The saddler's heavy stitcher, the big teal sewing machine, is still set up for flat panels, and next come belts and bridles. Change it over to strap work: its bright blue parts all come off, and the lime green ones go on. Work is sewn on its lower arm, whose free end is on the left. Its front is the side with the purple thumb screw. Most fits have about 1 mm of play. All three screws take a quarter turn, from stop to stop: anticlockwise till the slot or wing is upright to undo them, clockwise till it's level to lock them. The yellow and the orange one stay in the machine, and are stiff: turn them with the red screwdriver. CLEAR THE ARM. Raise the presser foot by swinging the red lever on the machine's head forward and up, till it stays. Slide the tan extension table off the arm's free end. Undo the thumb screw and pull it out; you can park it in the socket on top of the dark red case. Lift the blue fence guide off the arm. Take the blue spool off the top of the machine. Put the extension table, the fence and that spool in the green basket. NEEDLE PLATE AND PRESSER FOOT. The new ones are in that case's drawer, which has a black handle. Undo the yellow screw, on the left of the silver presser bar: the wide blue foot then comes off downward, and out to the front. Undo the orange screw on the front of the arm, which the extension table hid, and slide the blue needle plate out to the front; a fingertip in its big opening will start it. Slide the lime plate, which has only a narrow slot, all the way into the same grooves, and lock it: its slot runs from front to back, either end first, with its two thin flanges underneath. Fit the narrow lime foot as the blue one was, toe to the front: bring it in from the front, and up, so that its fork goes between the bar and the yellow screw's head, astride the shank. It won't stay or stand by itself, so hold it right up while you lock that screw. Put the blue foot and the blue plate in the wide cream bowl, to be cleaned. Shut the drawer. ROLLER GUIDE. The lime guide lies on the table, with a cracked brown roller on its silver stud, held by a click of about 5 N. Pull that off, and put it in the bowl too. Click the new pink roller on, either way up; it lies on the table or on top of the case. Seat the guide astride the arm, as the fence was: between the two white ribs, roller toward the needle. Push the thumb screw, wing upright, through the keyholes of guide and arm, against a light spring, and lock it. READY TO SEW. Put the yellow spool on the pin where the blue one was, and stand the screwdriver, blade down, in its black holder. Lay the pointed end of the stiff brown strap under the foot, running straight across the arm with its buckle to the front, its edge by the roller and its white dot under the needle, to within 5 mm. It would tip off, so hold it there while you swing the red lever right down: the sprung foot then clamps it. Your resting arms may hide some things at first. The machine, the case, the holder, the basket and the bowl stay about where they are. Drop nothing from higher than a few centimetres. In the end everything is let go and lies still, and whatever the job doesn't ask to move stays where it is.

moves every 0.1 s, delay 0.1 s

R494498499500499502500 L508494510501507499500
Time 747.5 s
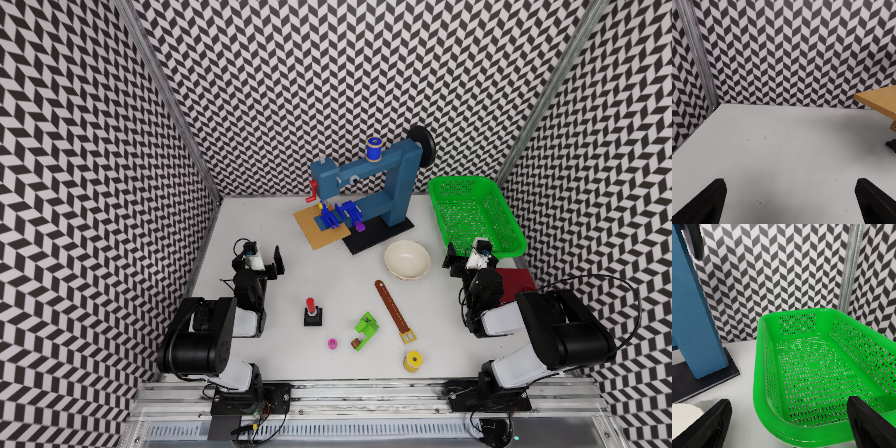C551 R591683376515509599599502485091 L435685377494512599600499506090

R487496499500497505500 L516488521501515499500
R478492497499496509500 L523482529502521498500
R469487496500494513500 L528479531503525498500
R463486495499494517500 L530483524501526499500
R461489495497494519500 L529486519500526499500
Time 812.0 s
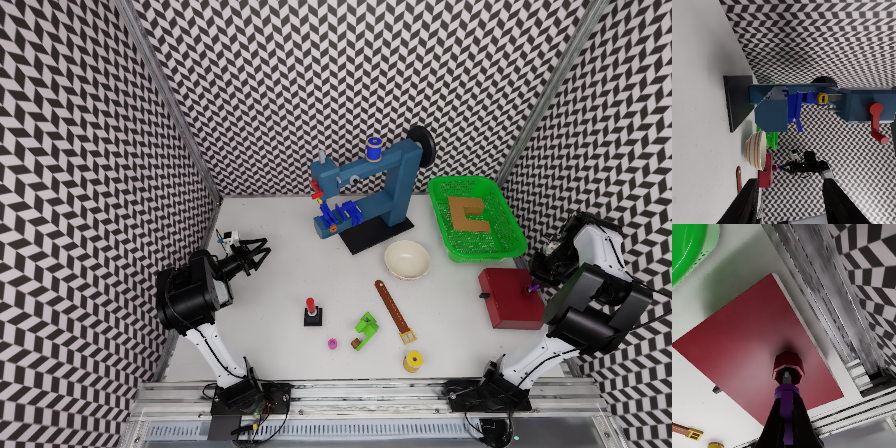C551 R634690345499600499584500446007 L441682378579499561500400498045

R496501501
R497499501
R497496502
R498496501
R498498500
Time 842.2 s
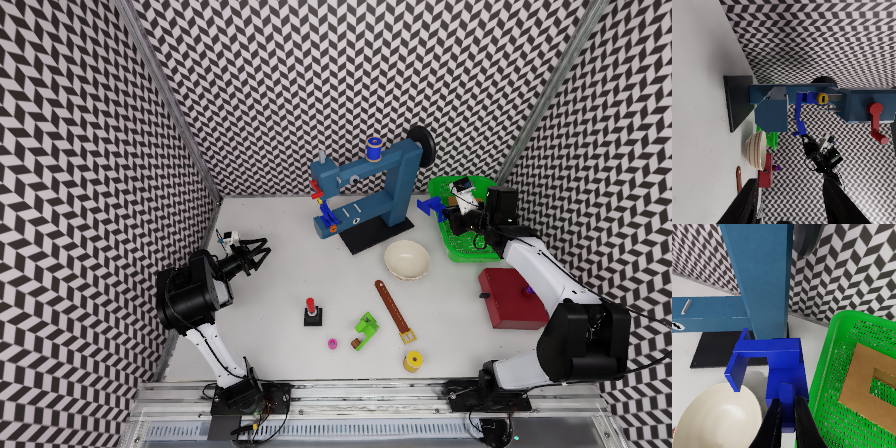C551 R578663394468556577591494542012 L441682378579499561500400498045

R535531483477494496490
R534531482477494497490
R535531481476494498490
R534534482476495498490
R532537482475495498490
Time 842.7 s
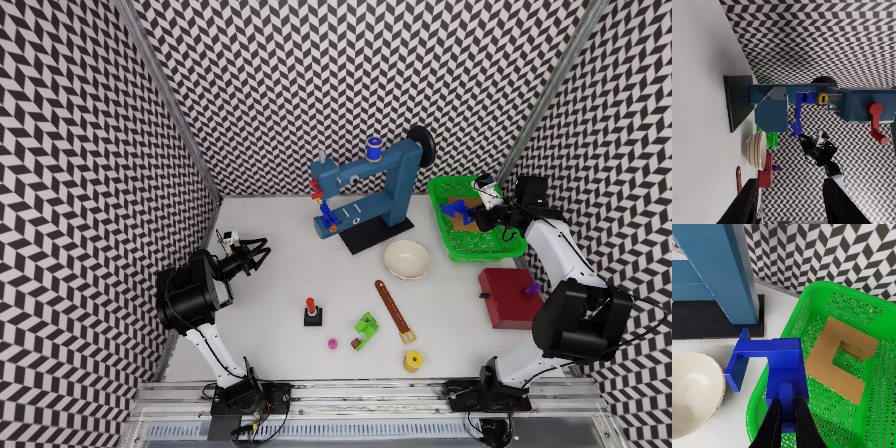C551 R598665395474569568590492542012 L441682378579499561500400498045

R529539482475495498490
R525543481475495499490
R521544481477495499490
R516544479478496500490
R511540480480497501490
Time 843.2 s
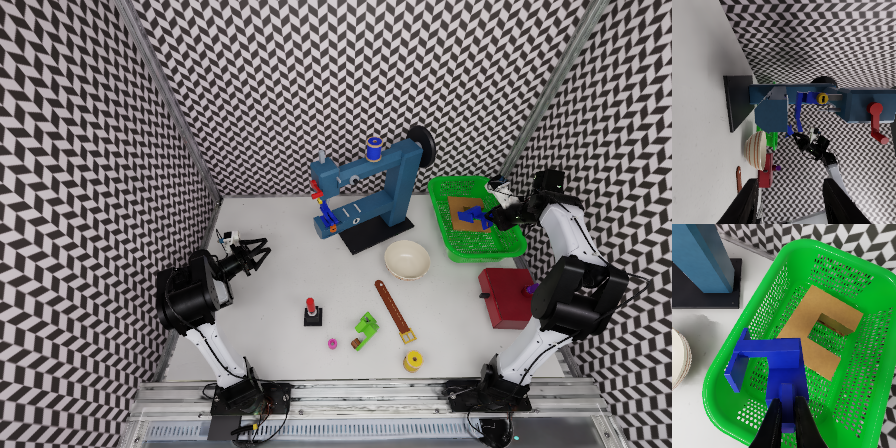C551 R612673395478580557589492545012 L441682378579499561500400498045

R504531481483498502490
R499529482485498503490
R495529482487498503490
R495531483487499504490
R495533483487499505490
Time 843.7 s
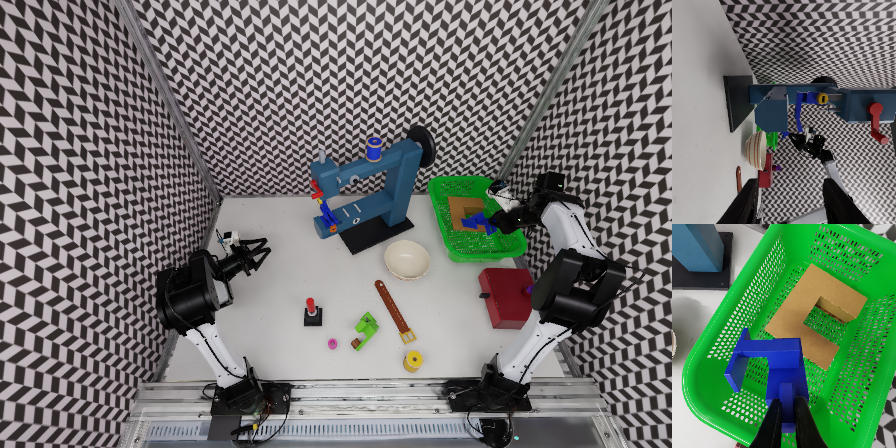C551 R614677395480582553588491547012 L441682378579499561500400498045

R494536483487499505490
R494537482487499505490
R494537482487499505490
R494534483487500505490
R494531483487500505490
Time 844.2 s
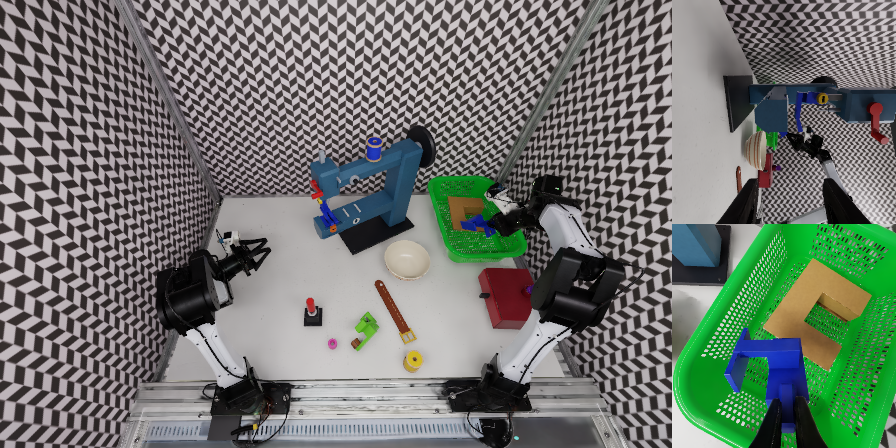C551 R615680395480583552588491547012 L441682378579499561500400498045

R494529482487500505490
R493528482487500506490
R493528481487500506490
R493528481487500506490
R493525482488500505490
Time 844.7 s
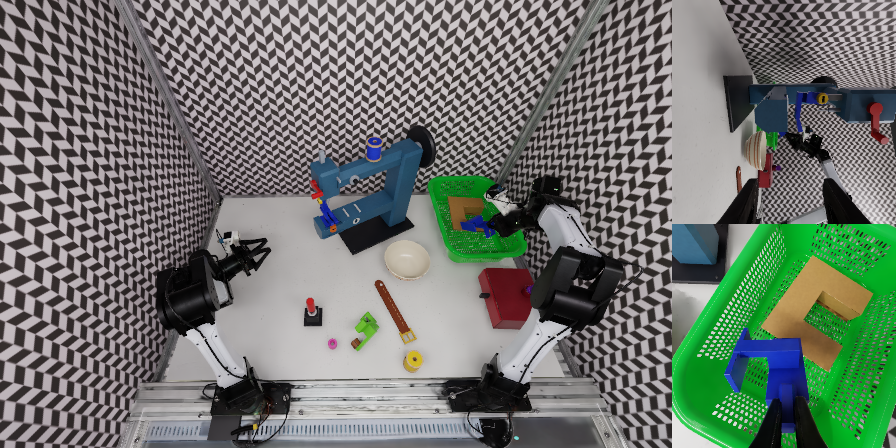C551 R615683395480584550588493547012 L441682378579499561500400498045

R493517484490500504490
R494508488494499503490
R496502492496499502490
R497500496
R498500498
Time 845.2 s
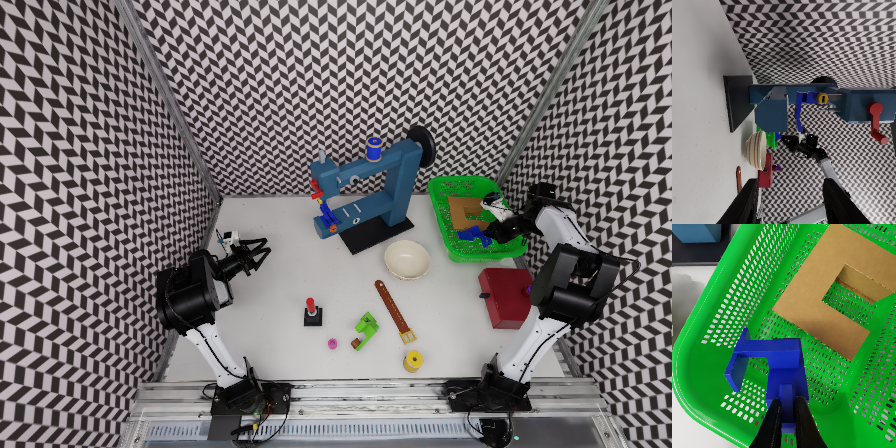C551 R613688390477588542588500548012 L441682378579499561500400498045

hold
R500498503
R500498503
R500497503
R501497503
R500497503
R500497502
R500497502
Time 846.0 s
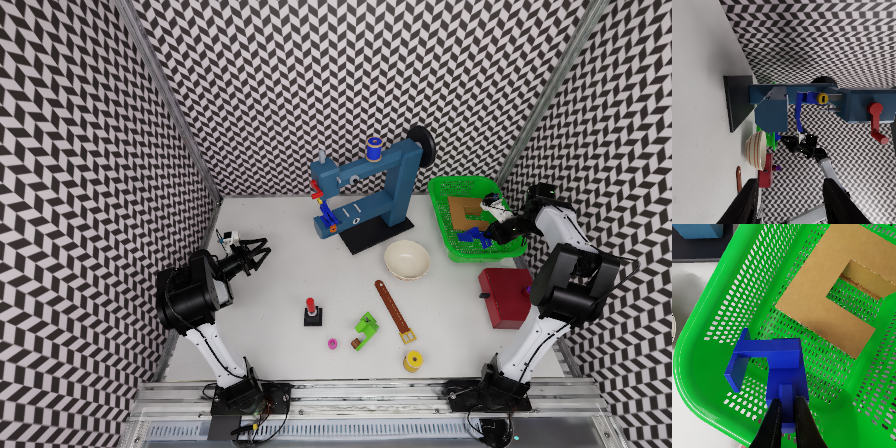C551 R613688390476588542588501548012 L441682378579499561500400498045

R500498502
R500498501
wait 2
R500508500
R500516500
R500521500
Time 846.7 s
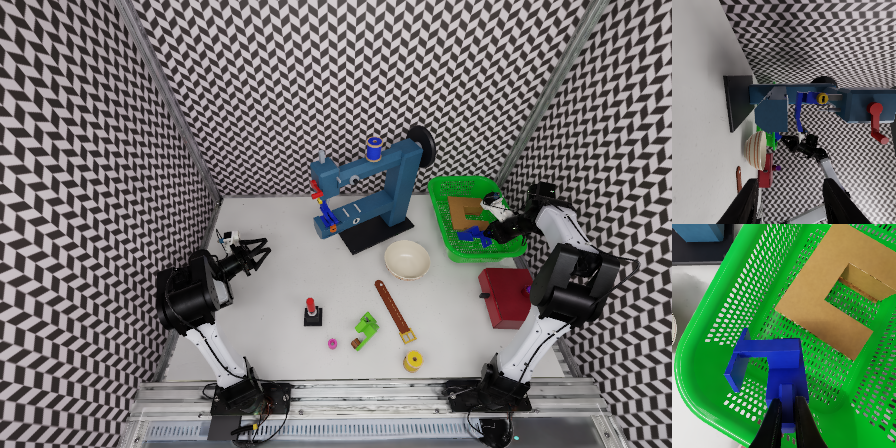C551 R613688391476587543588500548012 L441682378579499561500400498045

R500525498
R500523499
R500517500
R500514500
R500513499
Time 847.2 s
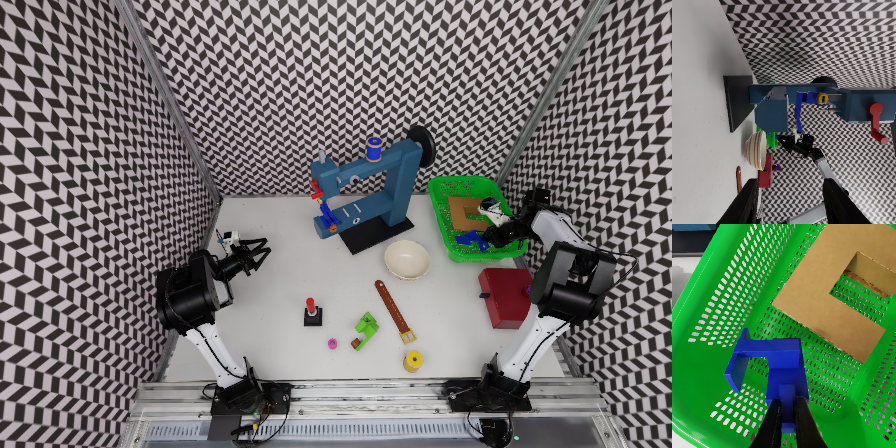C551 R613694391476587543587500548012 L441682378579499561500400498045

R499516498500501500490
R499517497
R499518497
R499513498
R499510499
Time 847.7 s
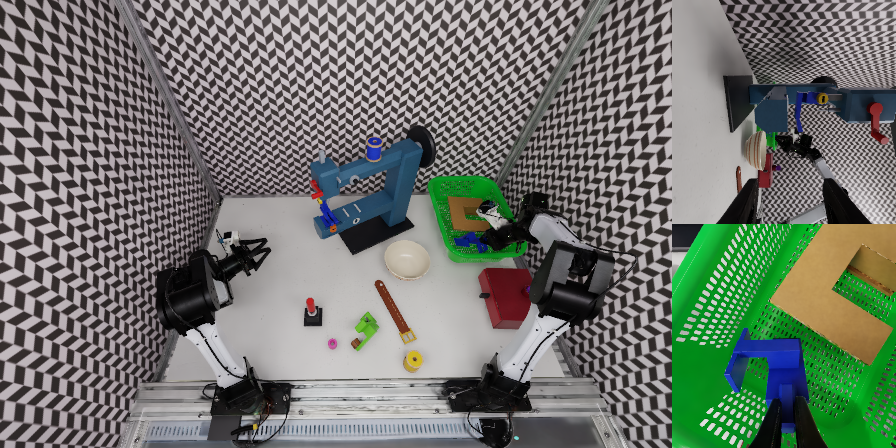C551 R613697391477587544587499548012 L441682378579499561500400498045

R499508498
R499508497
R499508497
R498508497
R498507497
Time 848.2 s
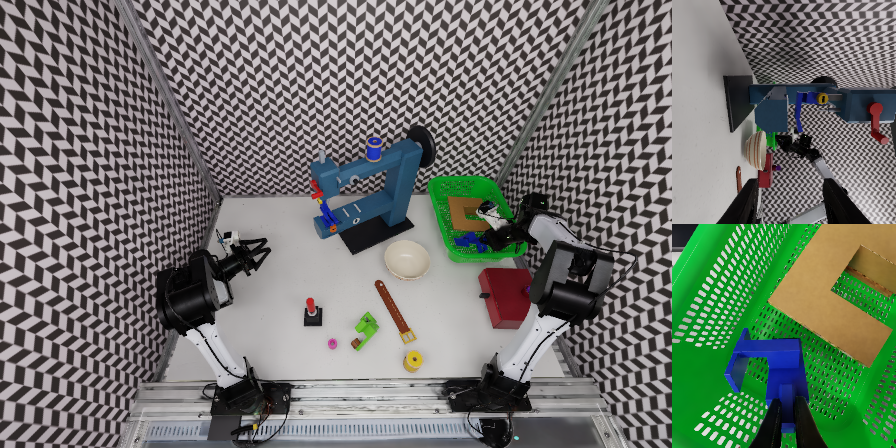C551 R613698391477587544587499548012 L441682378579499561500400498045

R499505498
R500502499
hold
hold
hold
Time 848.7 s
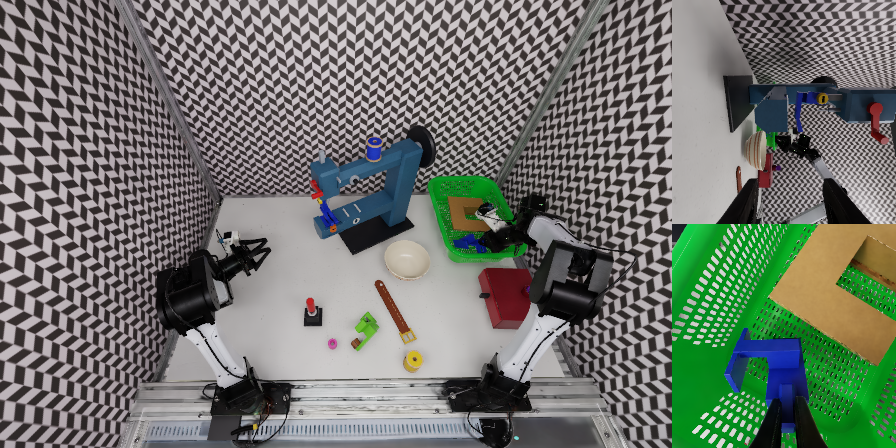C551 R613699391476587543588500548012 L441682378579499561500400498045

R500500500500500500516
R500500500500500500516
R500500500500500500514
hold
hold
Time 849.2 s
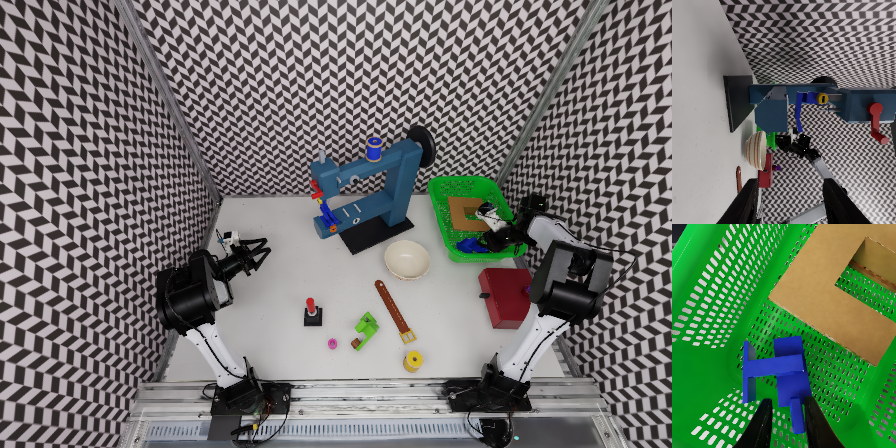C551 R613699391477587544588500548027 L441682378579499561500400498045

hold
R502485494
R505469488
R494454489503500501500
R483440495508499502500
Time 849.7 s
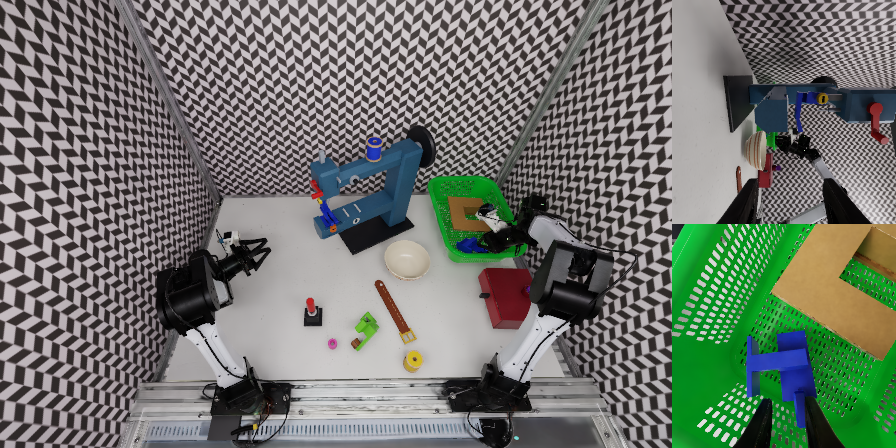C551 R614698388476588541588503547027 L441682378579499561500400498045

R463433502515499504500
R450433508518499506500
R440439510519499509500
R439445511518500510500
R442447513518502511500
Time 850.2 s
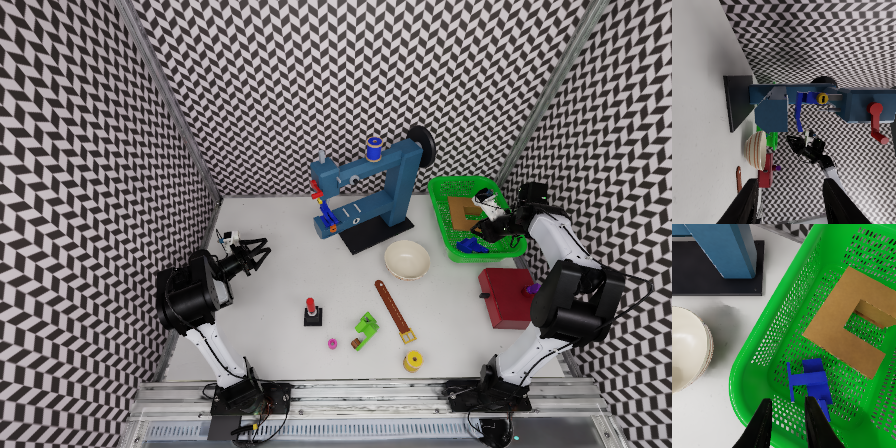C551 R596677390469578555587500549027 L441682378579499561500400498045

R444445515519503510500
R445442515521504510500
R447439515522504510500
R449438515523505510540
R451438515523506510540
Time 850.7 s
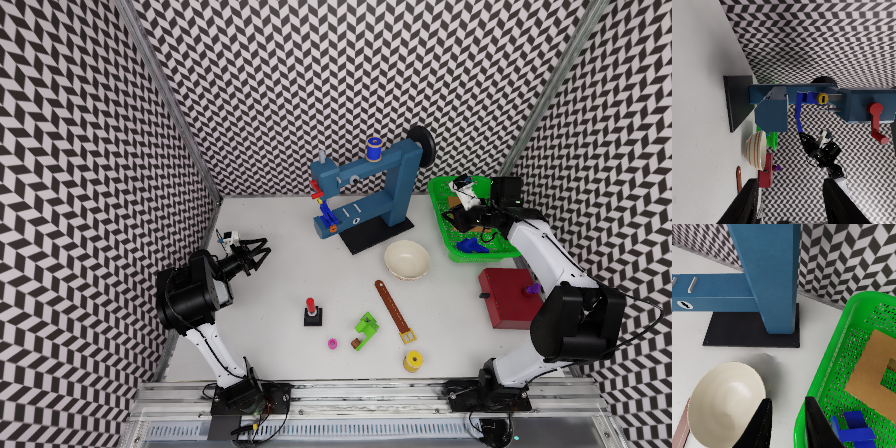C551 R573663393460563566586501550036 L441682378579499561500400498045

R451437515523507511535
R452436514524507511515
R453434514524507512508
R455431513525508512500
R455428513526508512500
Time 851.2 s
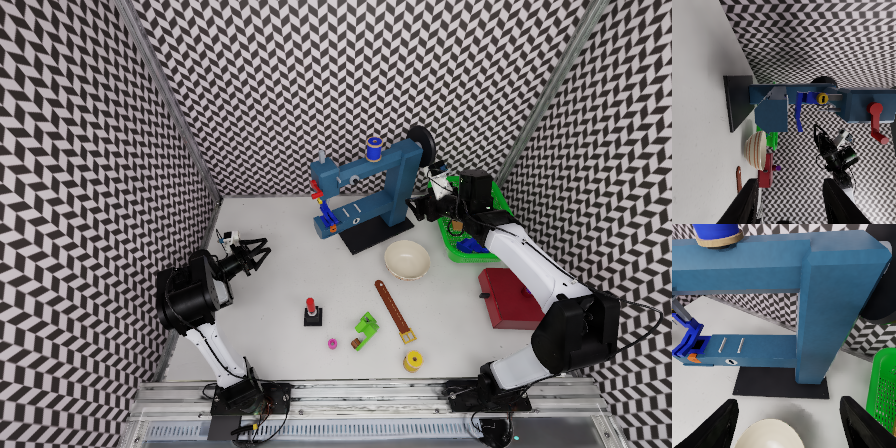C551 R549648397454544577586502551080 L441682378579499561500400498045

R455425515527508513500
R459428519526508513500
R464435522523509513500
R480451522517508510500
R492462519513508507500
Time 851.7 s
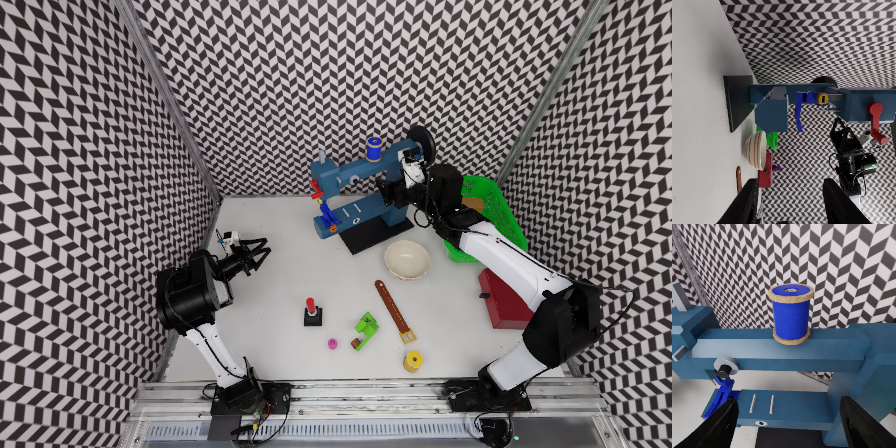C551 R526632401451519585587501550080 L441682378579499561500400498045

R502469515510507505500
R503471513509506504500
R503473512508505504500
R501474512508504504500
R501476511507504503500
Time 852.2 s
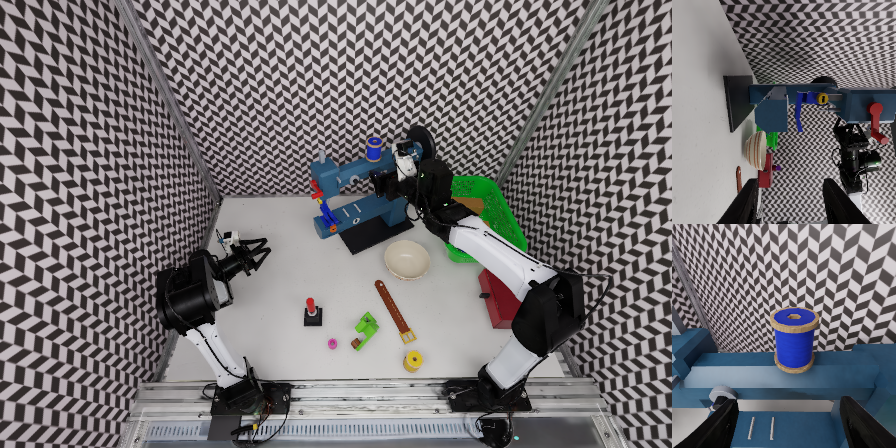C551 R525630406453516587588501548080 L441682378579499561500400498045

R502476509507504503500
R504476506507504503500
R505476504507504503500
R505477503507503503500
R505477503507503503500
R505477503507503503500
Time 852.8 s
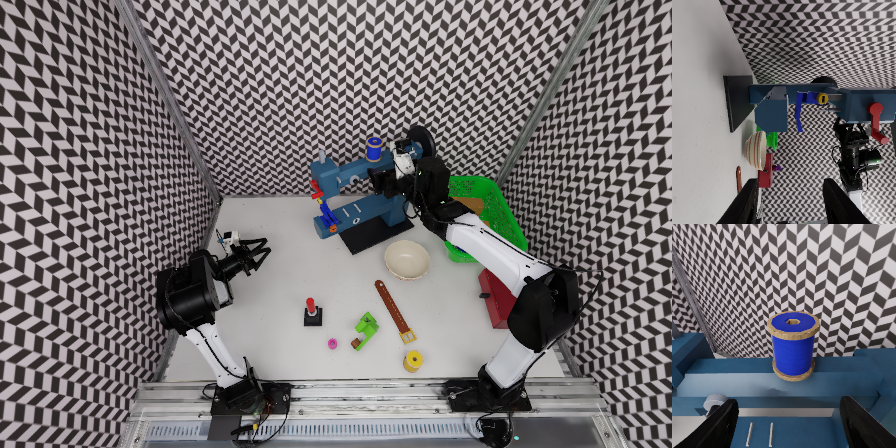C551 R524629407453515587588501547080 L441682378579499561500400498045

R504479502506503503500
R503484502504502502500
R502491501
R501497500
hold
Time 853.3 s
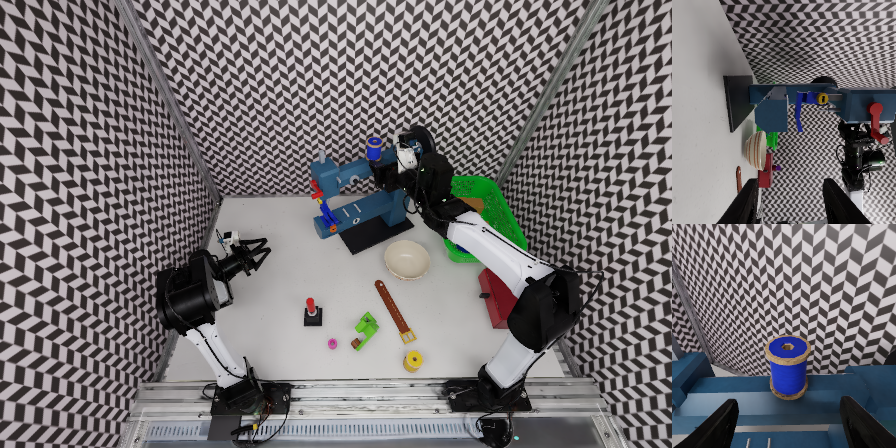C551 R525623408455509589589501545080 L441682378579499561500400498045

R500503499
R500503500
R500503500
R500503499
R500503499
R499503499
R499503499
R500503499
R500503500
R500503500
R500502499
R500502500
R500502500
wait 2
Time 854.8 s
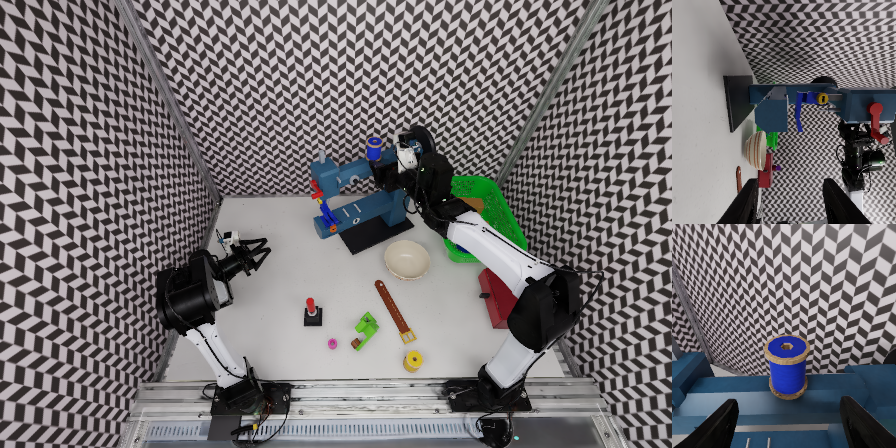C551 R525624408455509589589501545080 L441682378579499561500400498045

hold
R496501508
R492501516
R489501522
R489501523
R491500519
R494497512
R495495510
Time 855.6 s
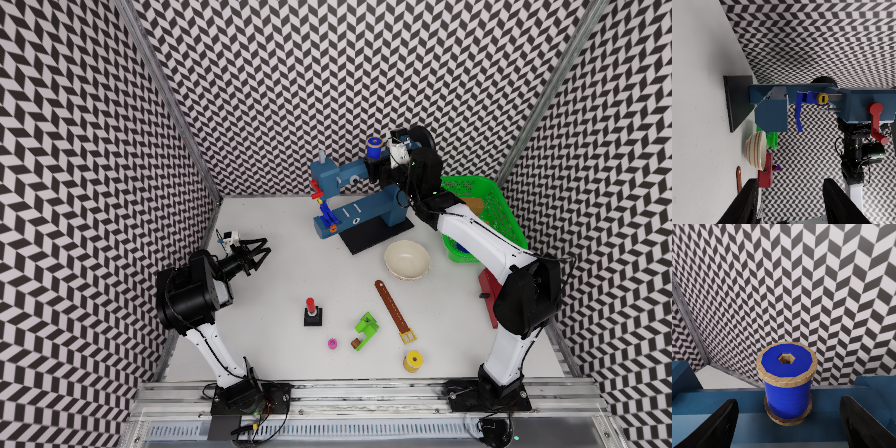C551 R521626415455511589589501545080 L441682378579499561500400498045

R495495509
R495496511
R495498511
R495500511
R494499511
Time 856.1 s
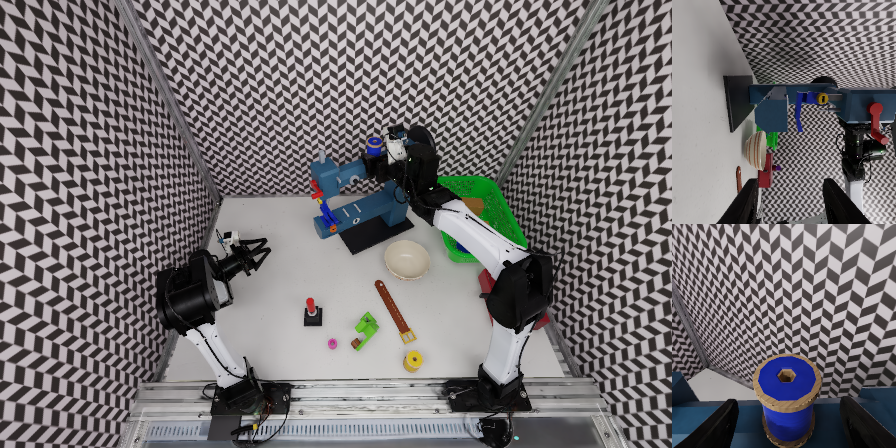C551 R520625418455510589589501545080 L441682378579499561500400498045

R496498508
R497498505
R498498503
R499497503
R499497503
R499497503
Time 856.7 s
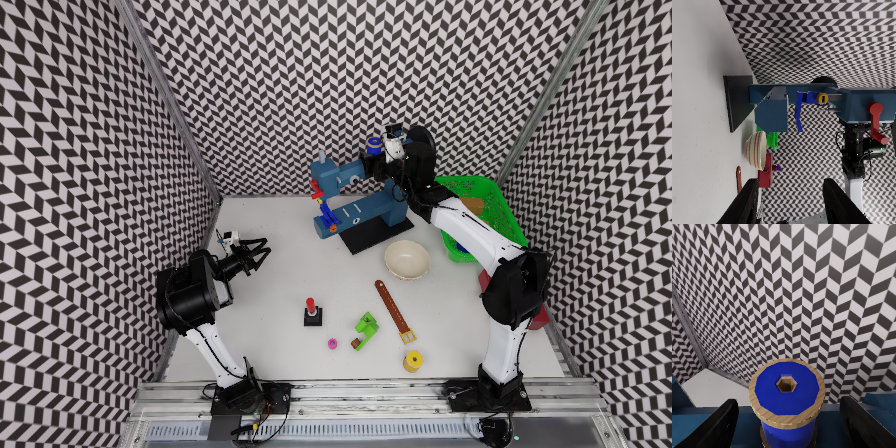C551 R519625420455510589589501545080 L441682378579499561500400498045

R498498503
R499500502
hold
hold
hold
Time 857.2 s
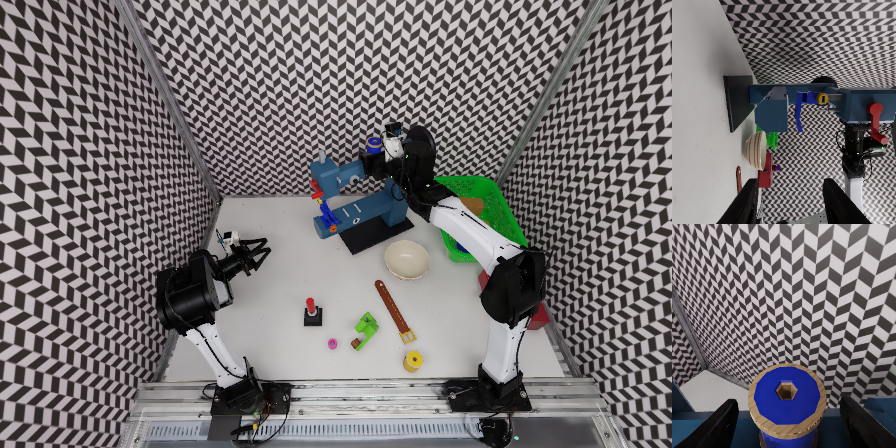C551 R519625420455510589589501545080 L441682378579499561500400498045

R499499502501501500500
R498499504
R499499504
R500499502
R501498500
R501497500
R501497500
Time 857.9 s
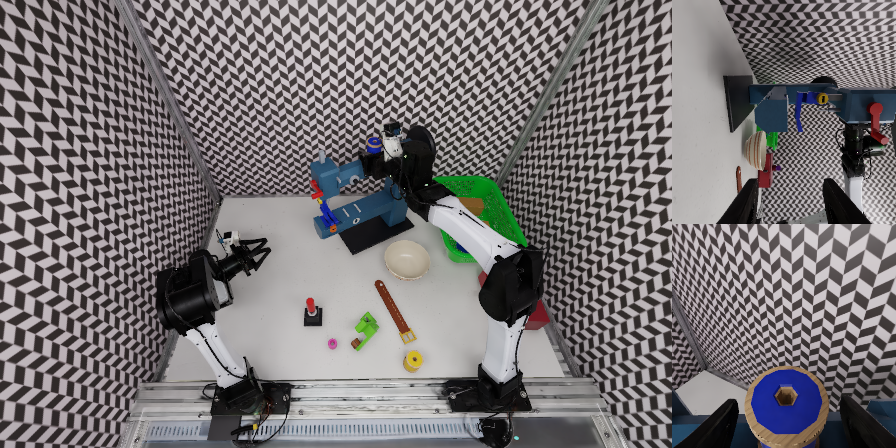C551 R519625421455510589589501545080 L441682378579499561500400498045

R501497500
R500498500
R500498500
R500498499
R500498499
R500498499
R500498499
R500498500
R500498499
R500498499
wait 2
R500499500500500500460
R500499500500500500460
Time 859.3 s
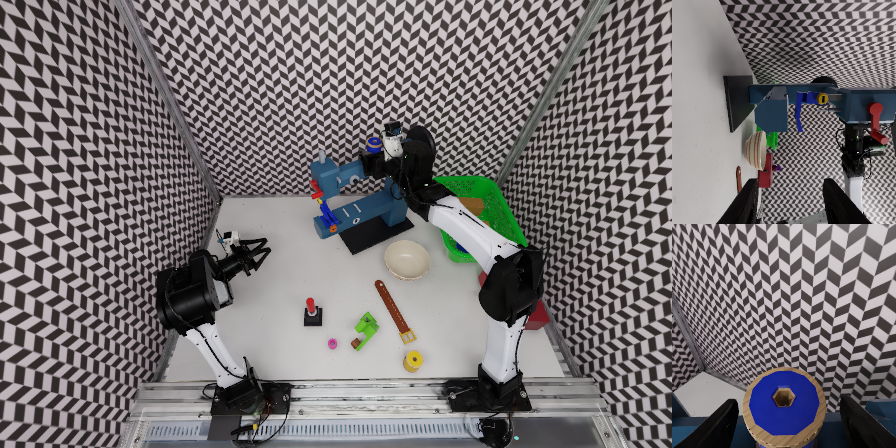C551 R519625421456509589590501544063 L441682378579499561500400498045

R500499499500500500460
R500499500500500500460
R500499500500500500462
R500499500500500500462
R500499500500500500462
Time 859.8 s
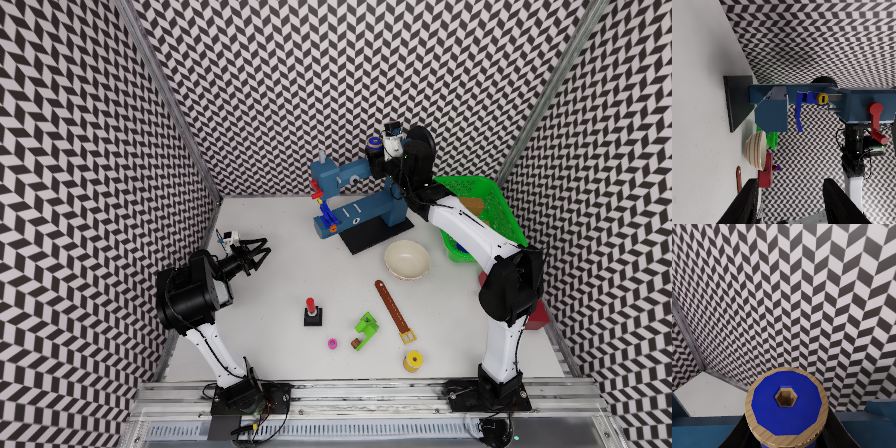C551 R519625421456509589590501544040 L441682378579499561500400498045

R500494500
R500488499
R500484499
R500487500
R500491501
R500490501
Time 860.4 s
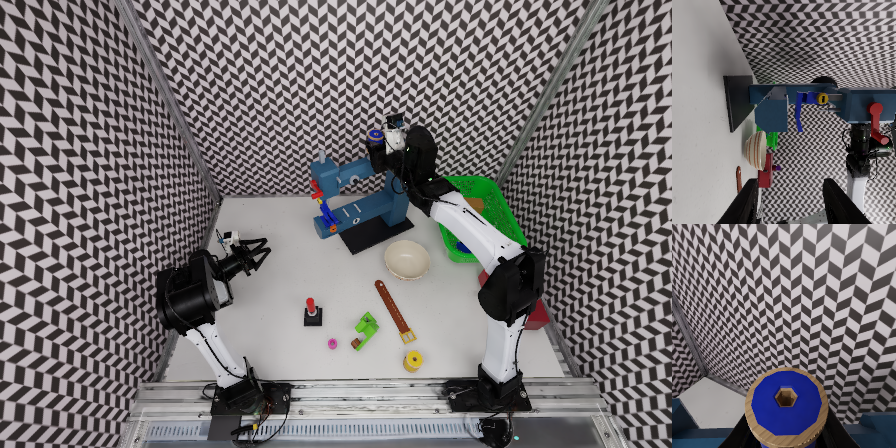C551 R519617421456507589590501544040 L441682378579499561500400498045

R500486501
R500487502
R499488503496500498490
R499491504494500497490
R498504505493500497490
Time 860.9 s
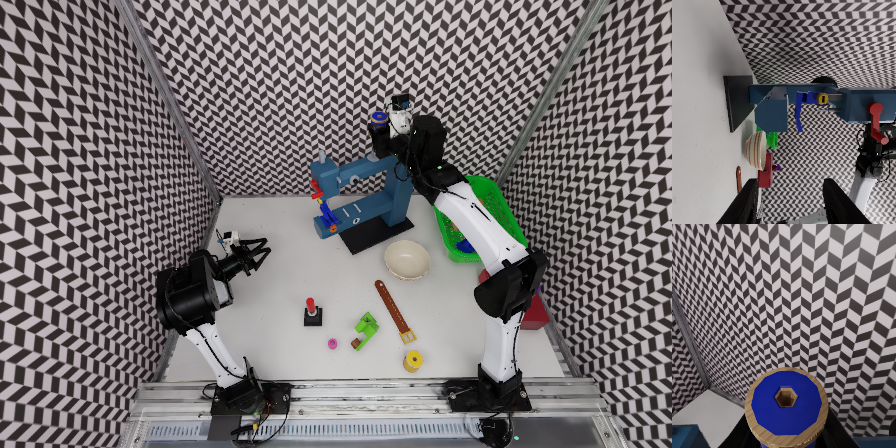C551 R519602420456502590590501544040 L441682378579499561500400498045

R498516505493500497490
R498527506492500496490
R497527507493500496490
R497524507494500497490
R497522507494500497490
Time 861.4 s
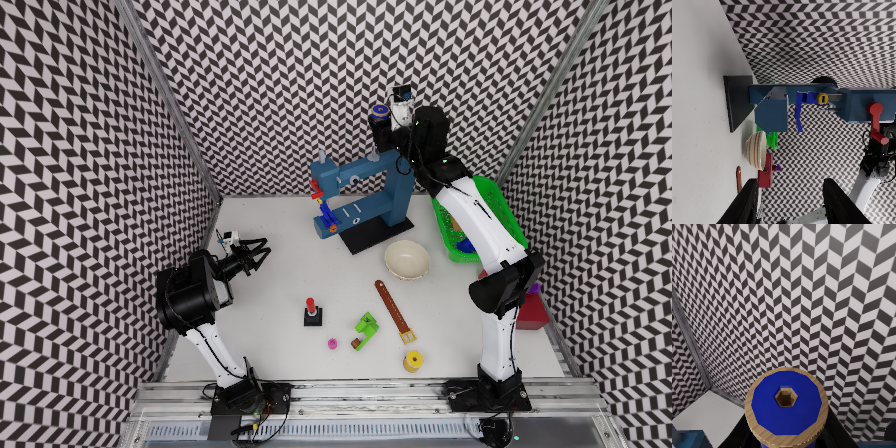C551 R519601420456504590590501544040 L441682378579499561500400498045

R498520506495500498490
R499514504497500498490
R500505501
hold
R501498500
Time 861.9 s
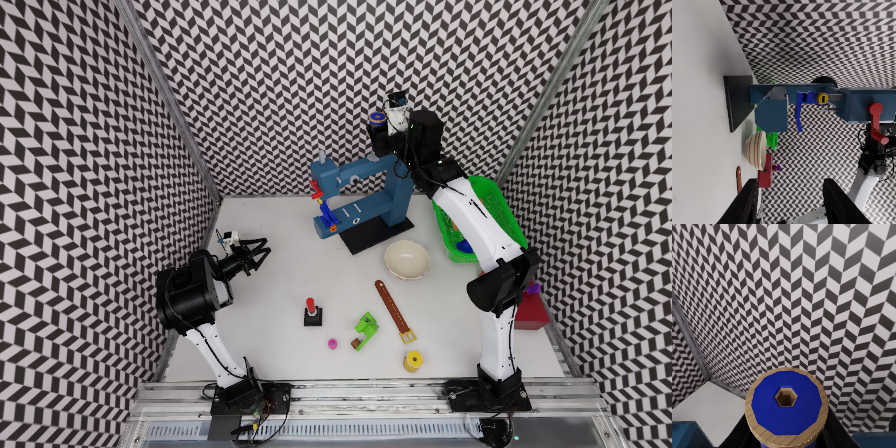C551 R519606421456509589590501544040 L441682378579499561500400498045

hold
R500498499
R500498499
R500497499
R501495499
R500494499
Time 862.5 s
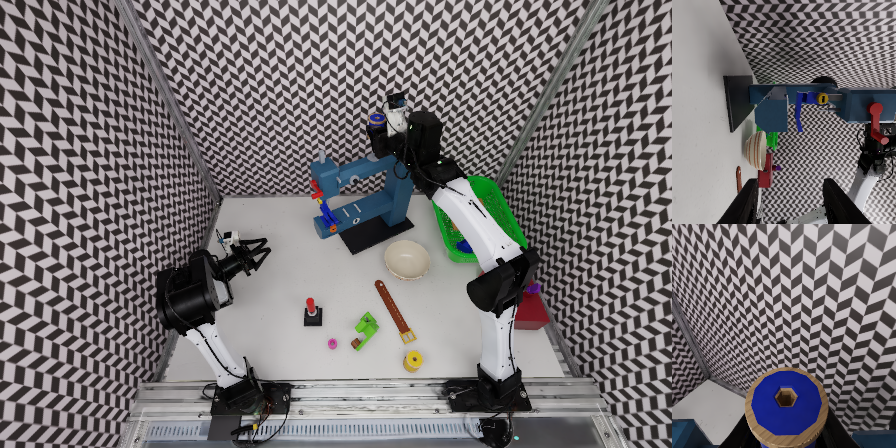C551 R519608422456510589590501544040 L441682378579499561500400498045

R500494498
R500494498
R501495499
R501495499
R501496499
R500497499
R500497499
R500497499
R503495495
R505493491
R508492484
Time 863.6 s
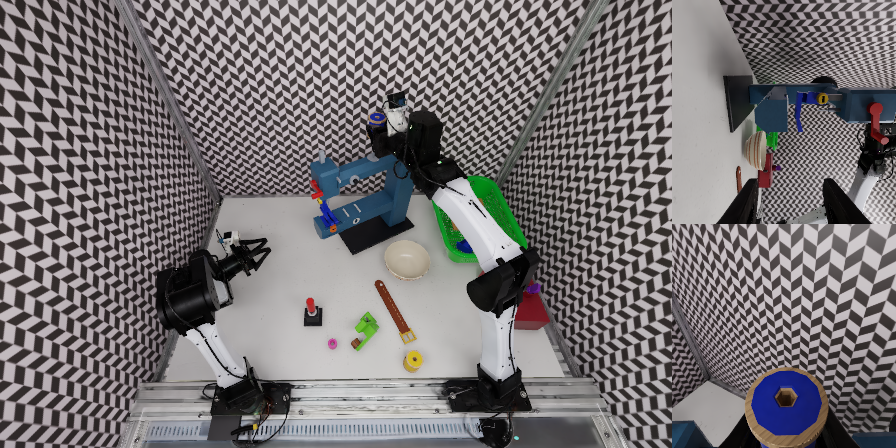C551 R519607421456509589590500544040 L441682378579499561500400498045

R511489476
R517486468
R521485464
R528495471502500501490
R532506480501500500490
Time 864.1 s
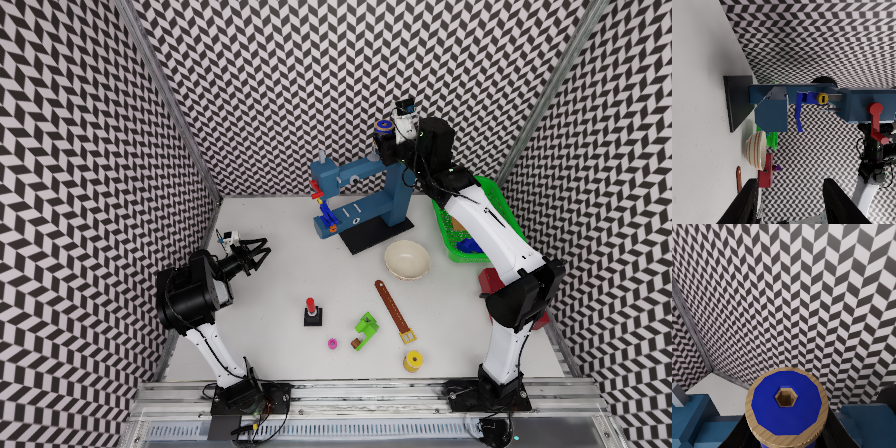C551 R524607411456511589590500544040 L441682378579499561500400498045

R530512491
R530521497498499499490
R527524498498498499490
R529526496498497499490
R520515495
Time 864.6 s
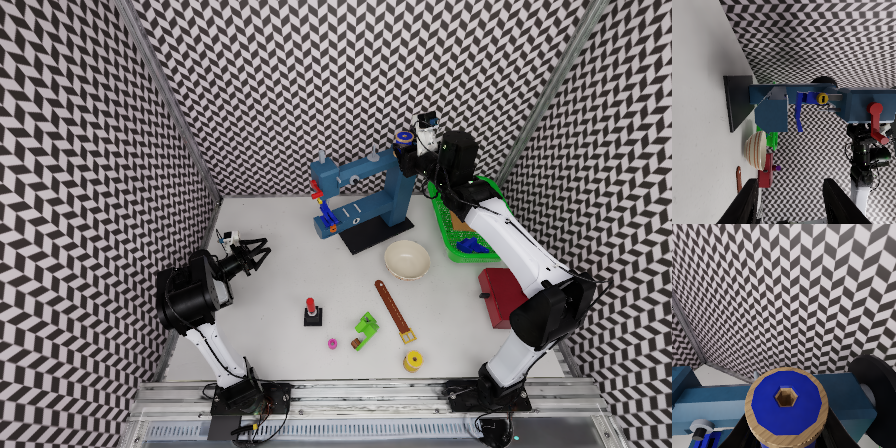C551 R539617410458515590591501542040 L441682378579499561500400498045

R519512495500497500490
R521513495501496499490
R527521494499496499490
R521515495499497499490
R520515497499497499490
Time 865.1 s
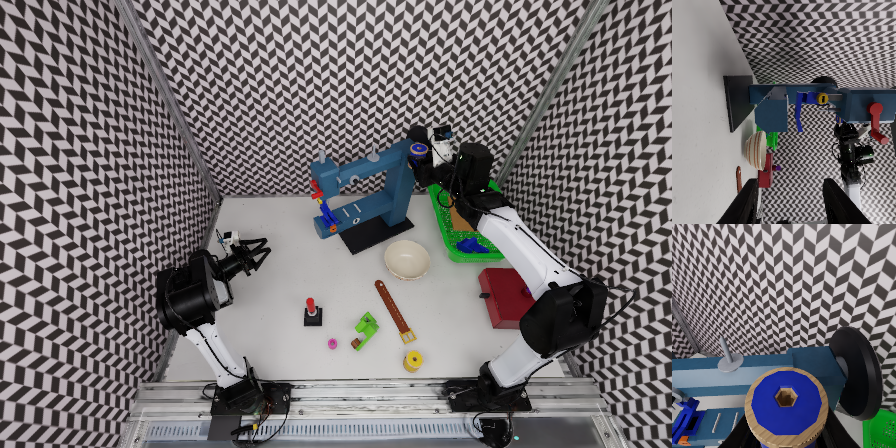C551 R550625410459519589591501542040 L441682378579499561500400498045

R520516497500496499490
R525524497499496499490
R520518497499497499490
R520518498499497499490
R520517498499496499490
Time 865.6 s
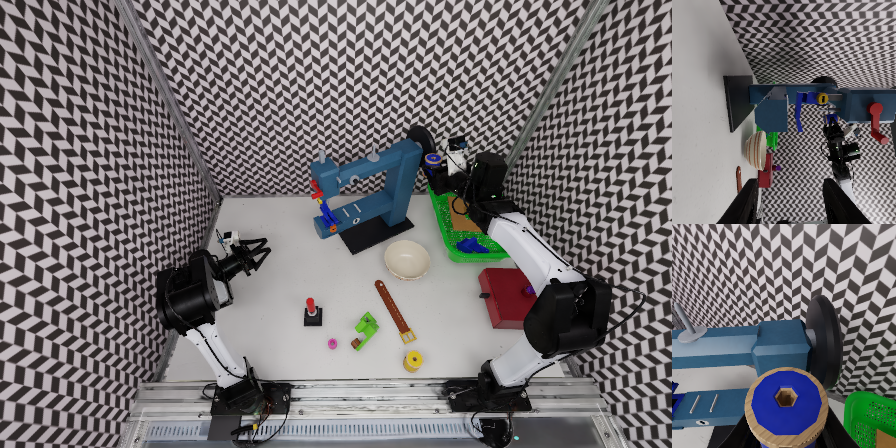C551 R561633411459521589591501542040 L441682378579499561500400498045

R525525498498496498490
R520521498498497498490
R519523499498497498490
R519527500497496499490
R524535501496496499490
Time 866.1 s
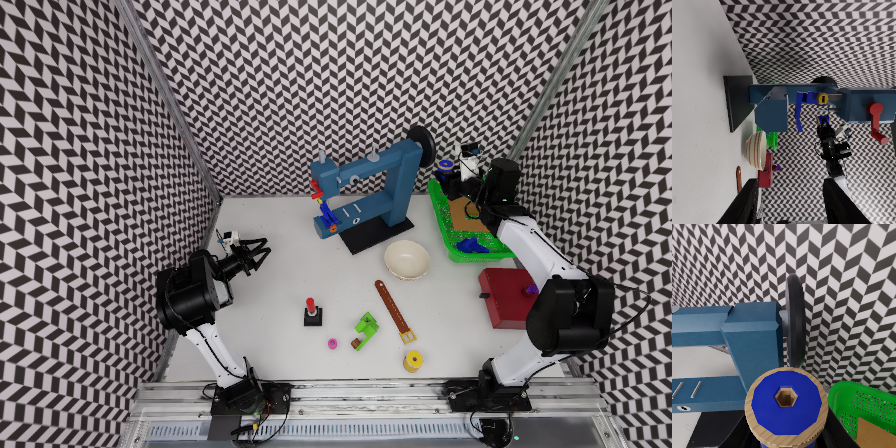C551 R570639411458523588590499544040 L441682378579499561500400498045

R519531502496497499490
R519536504495497499490
R519539503495496499490
R524544503494496499490
R519538502494497500490
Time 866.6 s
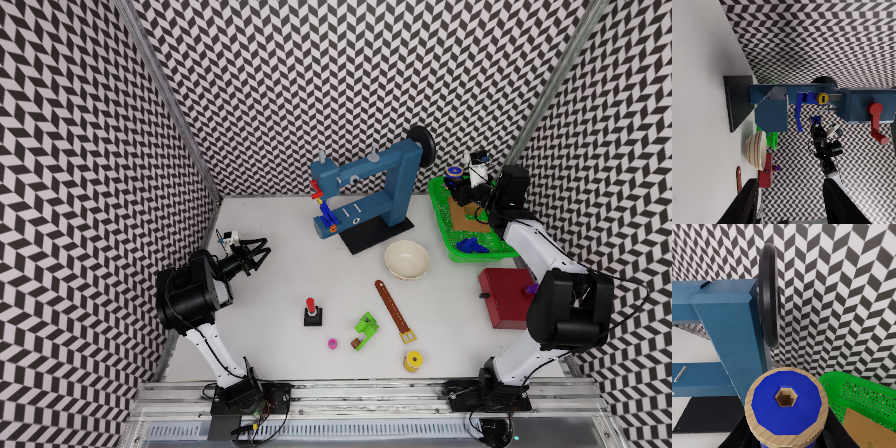C551 R579647412458525587590498544040 L441682378579499561500400498045

R520537502495497500490
R519537502495496500490
R524542503495495500490
R518538502495496500490
R519539501494497500490
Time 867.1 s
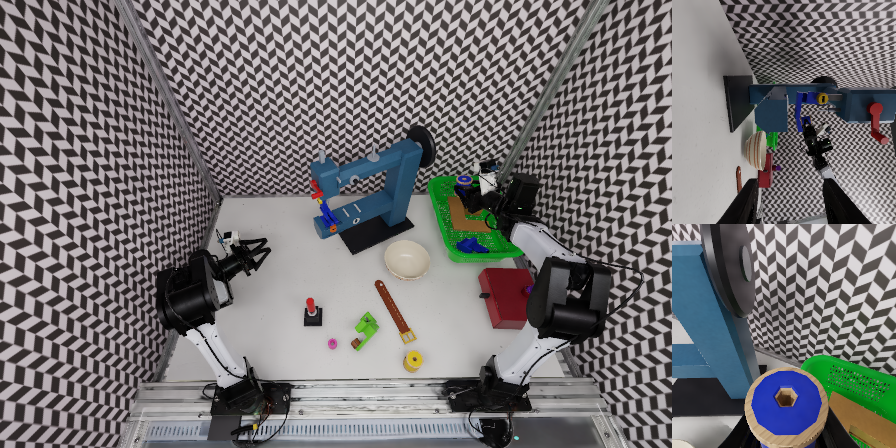C551 R592659414459529586590498544040 L441682378579499561500400498045

R519538500495496500490
R523541502495496500490
R518536501495496501490
R520535501495497500490
R520532502496496500490
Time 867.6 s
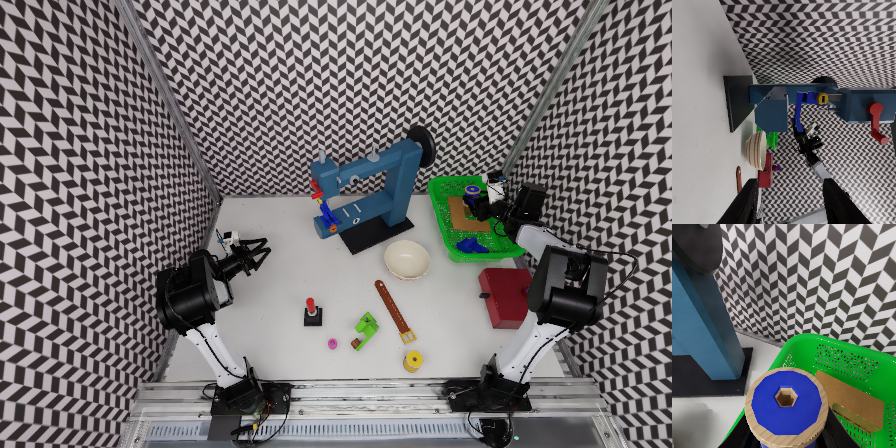C551 R601669415459533585590499544040 L441682378579499561500400498045

R525535503496496500490
R519529503497497500490
R518529501497497500490
R513526501498496501490
R514527502498496501490
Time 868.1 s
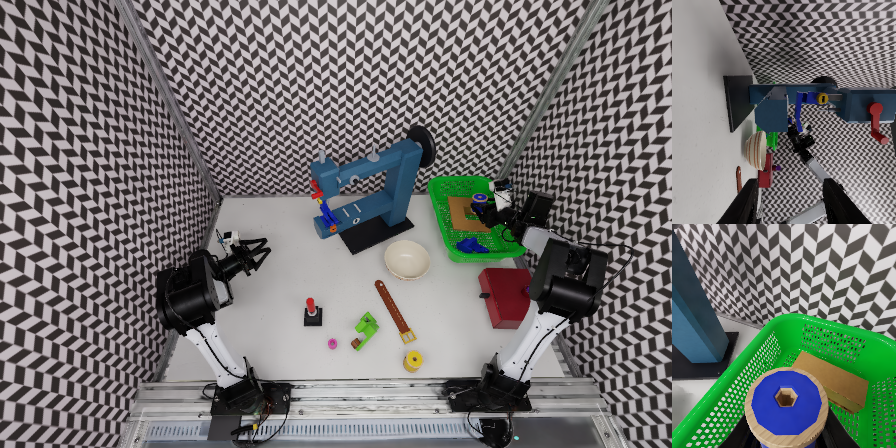C551 R610679416459536584589498545040 L441682378579499561500400498045

R513528501497496501490
R509521500497497501490
R503518500498497502490
R498518499498497502490
R498520499498497503490
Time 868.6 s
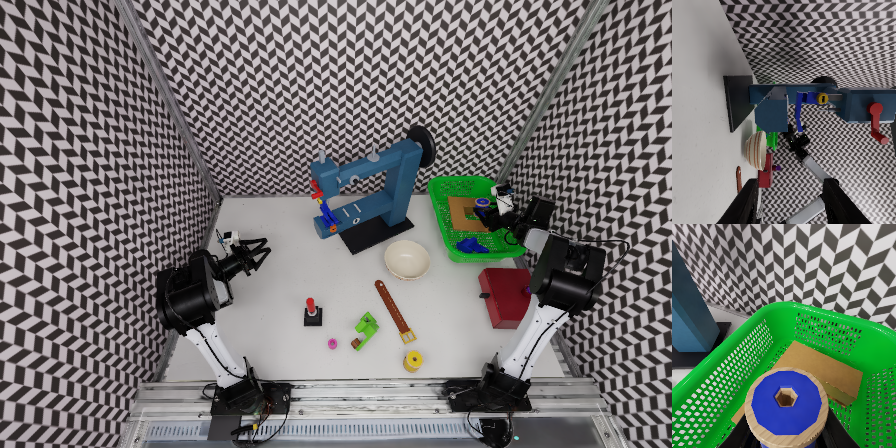C551 R614685417459536583589497545040 L441682378579499561500400498045

R498522498497497503490
R498523498497497503490
R498524497496498503490
R498524496496498503490
R498523496496498503490
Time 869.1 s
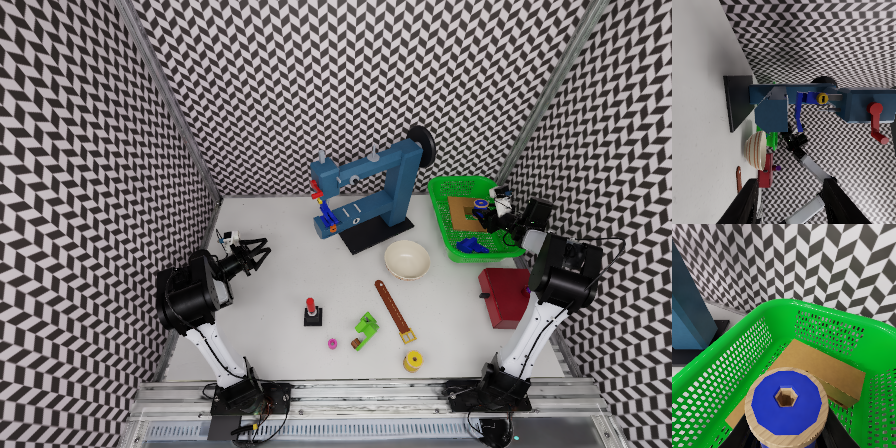C551 R615688418458536583589496546040 L441682378579499561500400498045

R498522495496498503490
R498521495496498503490
R497520494495498504490
R497519494495498504490
R497519493495498504490
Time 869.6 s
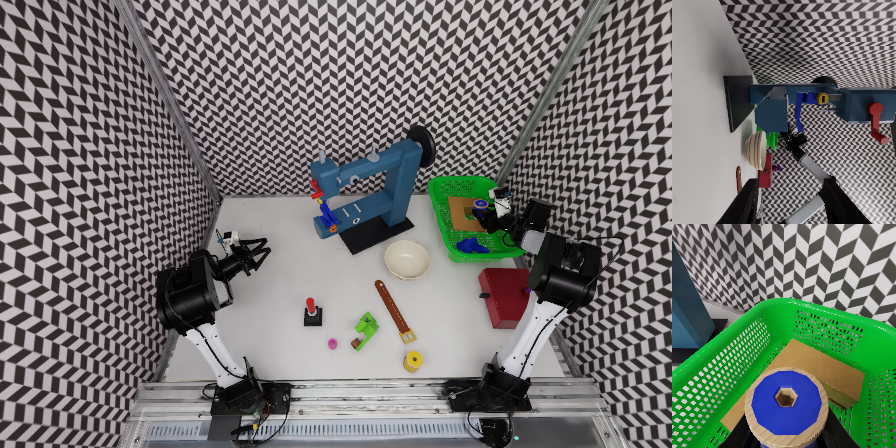C551 R615688418458535584588495546040 L441682378579499561500400498045

R497519494495498504490
R497518494495499504490
R497513495496499503490
R498506497498499502490
hold
